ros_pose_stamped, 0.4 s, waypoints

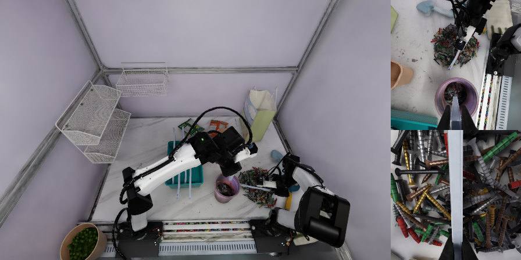R 162 -348 37, 3 12 -99, 98 -19 0, 9. L 170 -113 291, 9 -56 -83, -98 -21 3, 9. Camera -127 53 877, 65 -1 -76, -2 -100 0
right_pose: {position: {x: 0.1620, y: -0.3480, z: 0.0373}, orientation: {x: -0.771, y: -0.634, z: -0.051, w: 0.039}}
right_gripper: {position: 0.0095}
left_pose: {position: {x: 0.1697, y: -0.1133, z: 0.2906}, orientation: {x: 0.746, y: -0.597, z: 0.219, w: 0.198}}
left_gripper: {position: 0.0093}

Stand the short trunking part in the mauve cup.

right_pose: {position: {x: 0.1591, y: -0.3441, z: 0.0365}, orientation: {x: -0.770, y: -0.634, z: -0.049, w: 0.049}}
right_gripper: {position: 0.0076}
left_gripper: {position: 0.0066}
